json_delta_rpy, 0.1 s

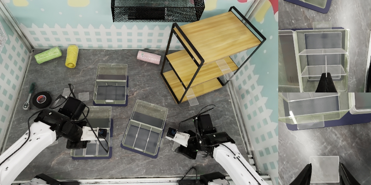R 170 -218 42, 13 38 -92, 92 -40 -4, 47. L 185 175 94, -2 -26 -96, -100 3 2, 1. Camera -5 -3 863, 47 -5 -88, -2 -100 4

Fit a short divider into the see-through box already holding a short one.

{"right": {"position": {"x": -0.1, "y": -0.3, "z": 2.5}, "rotation": {"roll": 0.1, "pitch": 0.1, "yaw": 0.0}, "grip": 0.45}, "left": {"position": {"x": 0.1, "y": 0.4, "z": 0.5}, "rotation": {"roll": -0.1, "pitch": -0.1, "yaw": 0.0}, "grip": 0.00}}
